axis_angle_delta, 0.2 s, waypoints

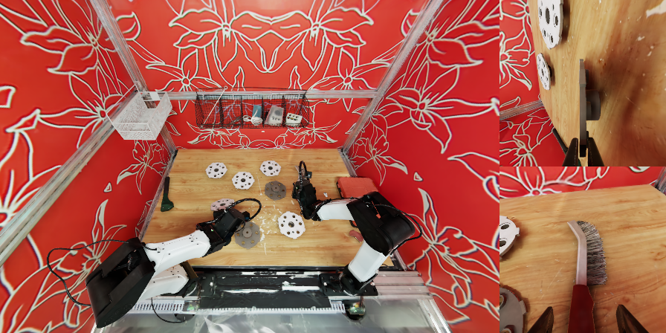R 416 -206 60, 84 -19 -51, -21 -98 1, 57. L 267 194 79, 80 17 -58, -57 -12 -81, 6. Camera -60 64 791, 64 1 -76, 0 -100 -1

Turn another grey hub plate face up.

right position: 0.6 0.0 -0.6; rotation: 0.76 0.45 0.47 0.3; gripper: 5.6
left position: -0.3 -0.1 -0.8; rotation: 0.09 0.66 0.75 0.4; gripper: 2.3
